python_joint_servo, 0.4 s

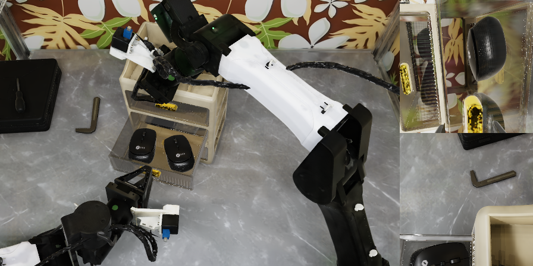R joints 44 124 133 -58 -21 -23, 354 124 249, 18 68 -71, 96 -27 -2, 39. L joints -61 49 3 34 -35 84, 213 113 140, 88 -43 -17, -15 8 -98, 33. Camera -125 4 779, 57 0 -82, 0 -100 0
right.servo_j([0.761, 2.172, 2.315, -1.017, -0.373, -0.407])
right.gripper.move(0.039)
left.servo_j([-1.064, 0.850, 0.053, 0.601, -0.608, 1.473])
left.gripper.move(0.033)

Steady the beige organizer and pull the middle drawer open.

right.servo_j([0.722, 2.151, 2.433, -1.178, -0.377, -0.508])
right.gripper.move(0.049)
left.servo_j([-1.241, 0.465, 0.048, 0.155, -0.726, 1.400])
left.gripper.move(0.034)
